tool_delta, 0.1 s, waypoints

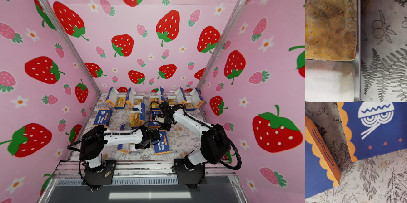R 99 688 333, -8 99 14, 25 -12 96, 74. L -83 749 191, -17 98 7, 98 17 8, 2. Camera 800, 0 77 64, 100 0 0

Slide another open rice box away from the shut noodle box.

R500500500500501500501 L503471503501497487498
